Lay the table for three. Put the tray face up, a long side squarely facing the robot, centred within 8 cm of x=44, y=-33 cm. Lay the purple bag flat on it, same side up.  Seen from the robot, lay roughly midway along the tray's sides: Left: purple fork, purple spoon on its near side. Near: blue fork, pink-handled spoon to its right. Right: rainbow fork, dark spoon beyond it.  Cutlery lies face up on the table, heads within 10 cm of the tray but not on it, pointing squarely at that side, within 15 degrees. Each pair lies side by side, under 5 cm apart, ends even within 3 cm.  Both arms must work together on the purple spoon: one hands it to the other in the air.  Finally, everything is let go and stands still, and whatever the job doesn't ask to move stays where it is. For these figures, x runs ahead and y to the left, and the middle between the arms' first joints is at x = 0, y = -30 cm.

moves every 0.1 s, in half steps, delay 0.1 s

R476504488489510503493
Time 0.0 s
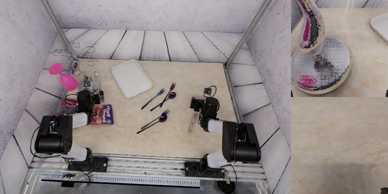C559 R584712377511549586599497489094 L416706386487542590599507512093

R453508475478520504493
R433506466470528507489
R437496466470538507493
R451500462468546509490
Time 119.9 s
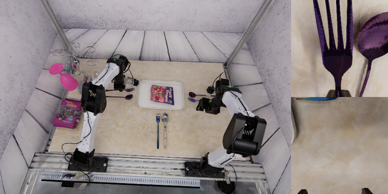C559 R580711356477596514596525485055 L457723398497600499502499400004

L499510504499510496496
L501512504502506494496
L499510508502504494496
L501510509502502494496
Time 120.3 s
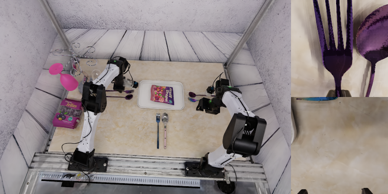C559 R580711356477596514596525485055 L457727397497600498497498400004

L501502511504502495496
L499506508502502494496
L501510504
L500506506
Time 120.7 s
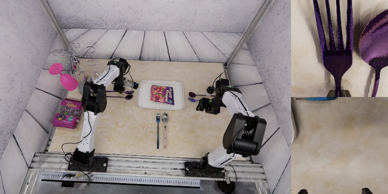C559 R580711356477596514596525485055 L457729398497600498496498400004

L500502506
L500500506
L499498504
L499496504
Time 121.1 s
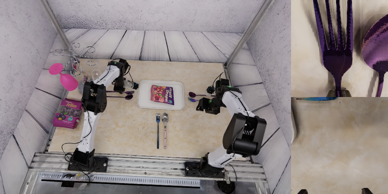C559 R580711356477596514596525485055 L457730398497600499495499400004

L499496502
L499496504
L499496502
L501496503
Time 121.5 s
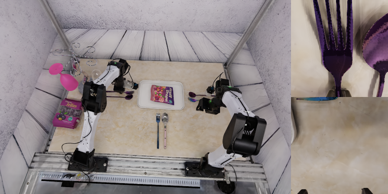C559 R580711356477596514596525485055 L457730398497600499495499400004

L504494501
L506494502
L506494502
L504494501
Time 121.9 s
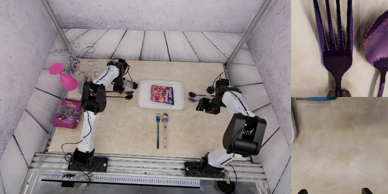C559 R580711356477596514596525485055 L457730398499600499495499400004

L503496499
hold
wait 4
L500498500502500501515
L500498500502500501515
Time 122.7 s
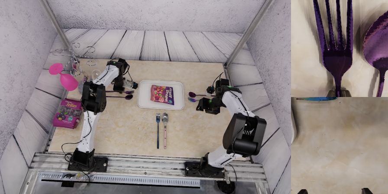C559 R580711356477596514596525485055 L457730398499600498495498400005

L500498500502500501513
hold
hold
hold
L499470502
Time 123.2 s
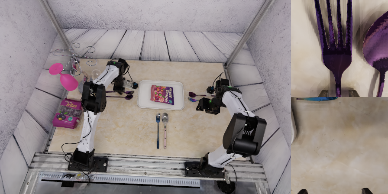C559 R580711356477596514596525485055 L457730398499600498495498400019

L499440502
L499410502504498499500
L499392502509498499500
L494400473507500498505
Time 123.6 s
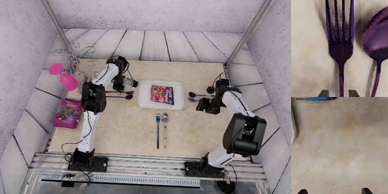C559 R580711356477596514596525485055 L457724399500600500495500400019

L487404448507500498505
L484420424506500500509
L485436422509500499507
L486458426509498499511
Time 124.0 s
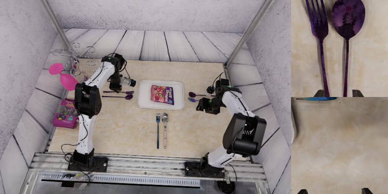C559 R580711356477596514596525485055 L454712390500600500495500400028

L489472429509498499507
L493478437509498499511
L493480448509498499507
L496478461511498499500
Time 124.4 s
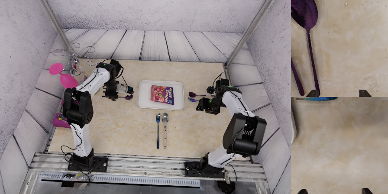C559 R580711356477596514596525485055 L451709376500600499495499400041

L498482479509498499500
L499484483509498499507
L499486483506498500507
L498488479506498500500
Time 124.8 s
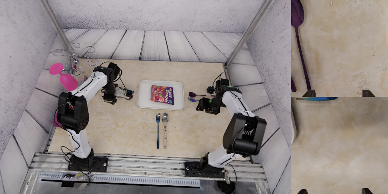C559 R580711356477596514596525485055 L450708370500600501495501400048

L500484481506498500500
L498484485506498500500
L498486487506498500500
L498488487
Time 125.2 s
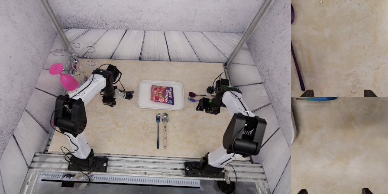C559 R580711356477596514596525485055 L450707367501600502495502400050

L498488485
L501488492
L501488498
L501490503
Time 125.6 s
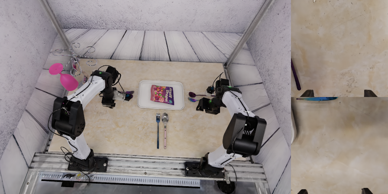C559 R580711356477596514596525485055 L450707364501600502495502400050

L501490503
L501490503
L500490500
L499492502
L499494502
hold
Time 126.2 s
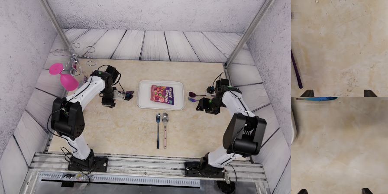C559 R580711356477596514596525485055 L450706364501600504496504400050

hold
hold
hold
hold
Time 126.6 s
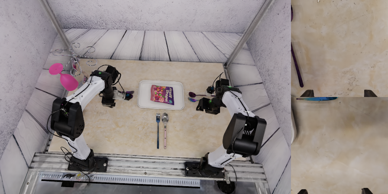C559 R580711356477596514596525485055 L450706365501600504496504400050

hold
hold
hold
hold
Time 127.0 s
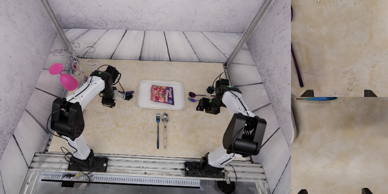C559 R580711356477596514596525485055 L450706365501600504496504400050

hold
hold
hold
hold
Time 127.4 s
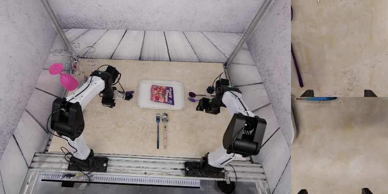C559 R580711356477596514596525485055 L450706365501600504496504400050

done
